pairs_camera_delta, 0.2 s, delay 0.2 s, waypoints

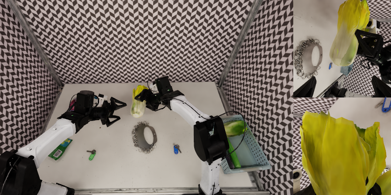R -31 21 901, -73 12 67, 62 54 57, 66. L -126 68 812, 80 -2 60, 40 -73 -56, 93. Camera 883, -1 -64 -77

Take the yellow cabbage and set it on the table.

R: position x=-8 y=-8 z=-8 rotation rx=+1.4 ry=-1.8 rz=+0.1 grip=-13 | L: position x=+2 y=-1 z=-2 rotation rx=-0.2 ry=+0.4 rz=+0.5
